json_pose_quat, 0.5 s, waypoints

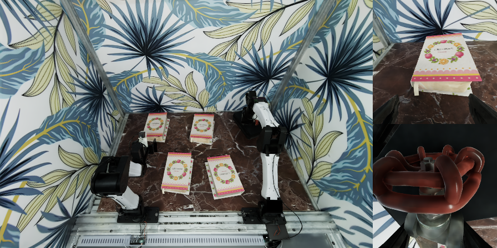R 557 -329 86, 30 -7 -95, -93 22 -31, 65. L 389 313 92, 95 3 -32, 2 -100 -3, 93. Camera -140 45 879, 64 3 -77, 1 -100 -3
{"right": {"position": [0.557, -0.329, 0.086], "rotation": [0.097, -0.612, 0.776, -0.122], "gripper": 0.065}, "left": {"position": [0.389, 0.313, 0.092], "rotation": [0.021, -0.813, 0.000, -0.582], "gripper": 0.093}}

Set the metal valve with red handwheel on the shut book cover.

{"right": {"position": [0.549, -0.329, 0.112], "rotation": [0.105, -0.610, 0.774, -0.132], "gripper": 0.024}}
